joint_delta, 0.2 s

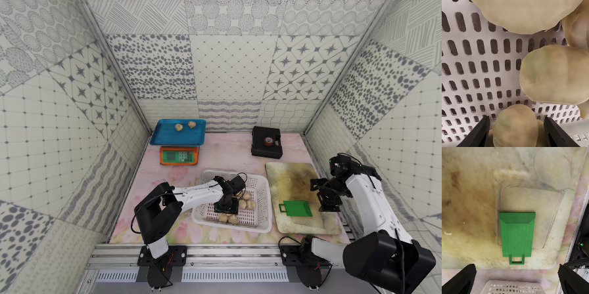R joints -20 74 65 -80 0 70, 189 -371 145, 0 0 -100, -100 1 0, 90. L joints -55 104 67 -48 7 -47, 173 21 31, -8 -15 -99, -13 -98 16, 61. Camera -46 60 799, 63 0 -77, 0 -100 0

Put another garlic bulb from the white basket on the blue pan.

R500500500500500500501 L500503497502504509489
